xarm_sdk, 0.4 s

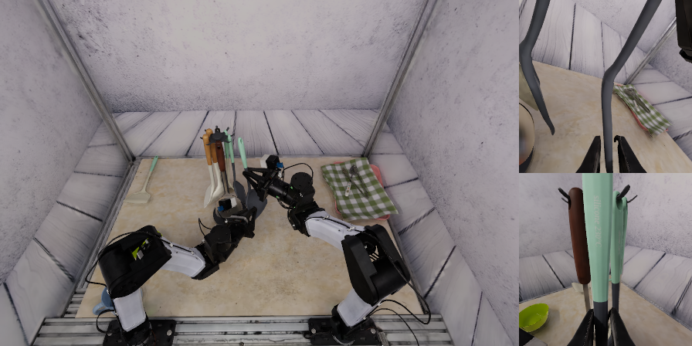R 384 -22 299, 52 85 12, 85 -52 -3, 11. L 336 -30 157, 85 -52 -4, -42 -74 53, 14. Camera -148 -54 891, 67 0 -74, -1 -100 0
right.set_servo_cartesian([384.1, -21.8, 298.6, -13.4, -82.9, -107.9])
right.set_gripper_position(102)
left.set_servo_cartesian([336.1, -29.9, 157.0, 94.1, -58.1, 55.2])
left.set_gripper_position(134)

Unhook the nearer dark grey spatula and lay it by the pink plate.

right.set_servo_cartesian([383.5, -21.2, 301.3, -7.7, -82.7, -113.8])
right.set_gripper_position(56)
left.set_servo_cartesian([336.8, -29.1, 158.7, 93.3, -57.4, 56.5])
left.set_gripper_position(366)
